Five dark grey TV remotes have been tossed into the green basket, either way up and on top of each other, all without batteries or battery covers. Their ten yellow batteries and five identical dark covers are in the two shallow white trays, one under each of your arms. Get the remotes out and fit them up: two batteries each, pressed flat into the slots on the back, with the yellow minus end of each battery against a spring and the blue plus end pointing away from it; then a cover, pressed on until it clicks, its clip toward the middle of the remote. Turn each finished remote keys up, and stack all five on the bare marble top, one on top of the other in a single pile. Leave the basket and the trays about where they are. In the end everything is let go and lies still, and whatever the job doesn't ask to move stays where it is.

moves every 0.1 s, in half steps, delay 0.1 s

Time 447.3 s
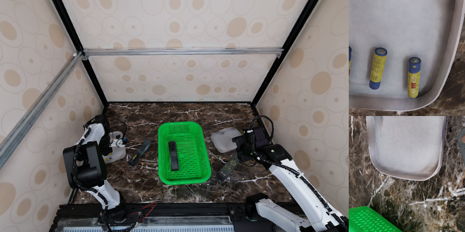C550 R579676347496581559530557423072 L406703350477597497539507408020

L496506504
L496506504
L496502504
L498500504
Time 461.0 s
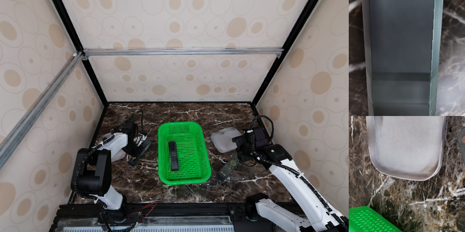C550 R579676347496581559530557423072 L448713354507599515587501451009

L493518489490502501491
L493516489490502501491
L495516490490502501491
L497514490492502501491
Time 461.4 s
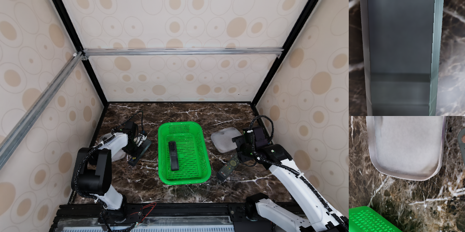C550 R579676347496581559530557423072 L448713354507599515587501451009

L497514492492502499491
L497514492492502499491
L497512492494502500491
L496506496
L498502498
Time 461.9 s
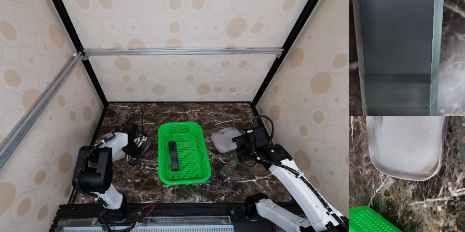C550 R579676347496581559530557423072 L448714353507599512587500451009

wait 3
L498500496
L496500494
L496500494
L498500494
